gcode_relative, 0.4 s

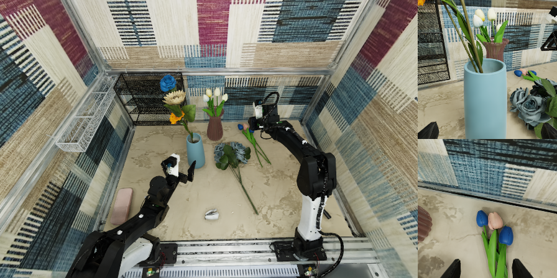R 582 -183 179, 77 18 -61, 21 -98 -2, 47. L 329 172 202, 92 -39 -1, -39 -92 0, 90. Camera -85 59 870, 62 0 -78, -2 -100 -2

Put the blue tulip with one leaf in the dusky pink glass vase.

T1 G91 G1 X-0.2 Y-21.4 Z-25.1 A-3.3 B10.5 C-2.0 S48.5
T2 G91 G1 X0.0 Y0.0 Z0.0 A0.0 B0.0 C0.0 S90.8
